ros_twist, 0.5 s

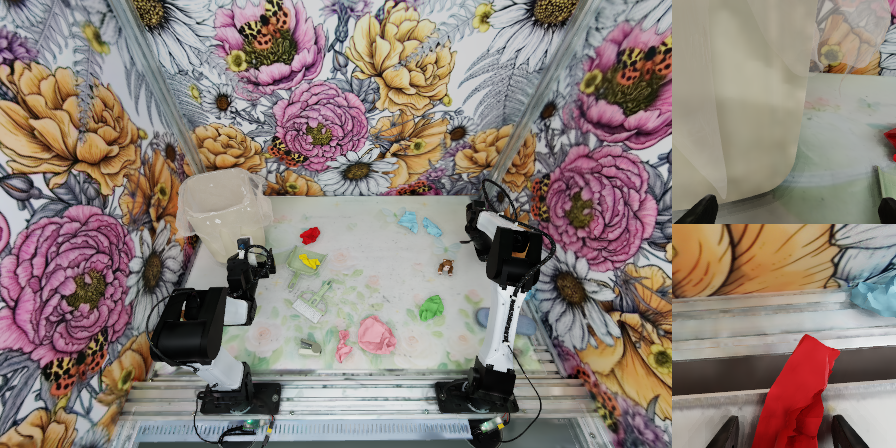R 446 -506 16, -4 -60 -80, -100 7 -1, 54. L 395 319 113, 96 6 -27, 6 -100 2, 94. Camera -128 56 880, 64 0 -77, 0 -100 -1

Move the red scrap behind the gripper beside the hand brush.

right_twist: {linear: {x: 0.000, y: 0.001, z: 0.001}, angular: {x: 0.00, y: 0.00, z: 0.00}}
right_gripper: {position: 0.000}
left_twist: {linear: {x: 0.000, y: 0.000, z: 0.000}, angular: {x: 0.00, y: 0.00, z: 0.00}}
left_gripper: {position: 0.094}
